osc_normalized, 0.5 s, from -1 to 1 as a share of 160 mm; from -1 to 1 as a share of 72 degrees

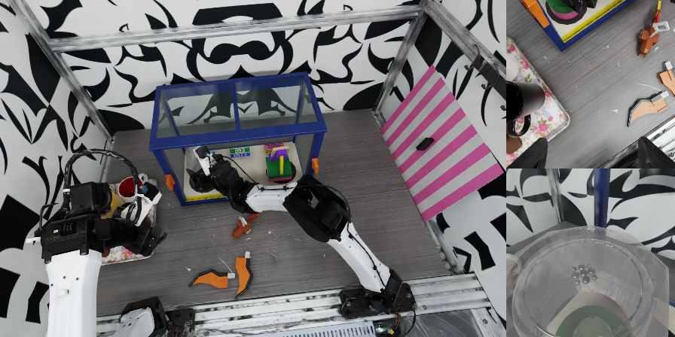R 461 177 118, 77 60 -23, 62 -79 0, 81. L 197 278 230, 38 -26 -88, -57 -82 0, 75. Camera -93 30 889, 56 -4 -83, -10 -99 -3

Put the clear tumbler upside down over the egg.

[-0.001, 0.000, -0.013, -0.003, -0.002, 0.002, 0.15, 0.000, 0.000, 0.000, 0.000, 0.000, 0.000, -0.59]
